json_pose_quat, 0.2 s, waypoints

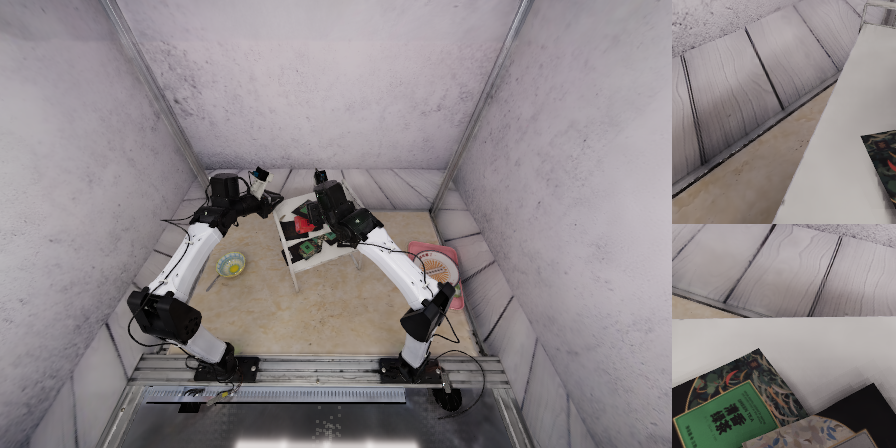R 399 -7 390, 83 33 -46, 37 -93 0, 61. L 450 143 372, 69 -64 -35, -68 -73 0, 12. Camera -129 -63 893, 66 1 -75, 1 -100 0
{"right": {"position": [0.399, -0.007, 0.390], "rotation": [0.099, -0.837, -0.163, -0.512], "gripper": 0.061}, "left": {"position": [0.450, 0.143, 0.372], "rotation": [0.209, 0.767, -0.298, 0.529], "gripper": 0.012}}

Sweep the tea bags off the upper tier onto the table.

{"right": {"position": [0.459, 0.018, 0.368], "rotation": [0.101, -0.840, -0.180, -0.503], "gripper": 0.060}, "left": {"position": [0.445, 0.145, 0.343], "rotation": [0.213, 0.796, -0.290, 0.487]}}
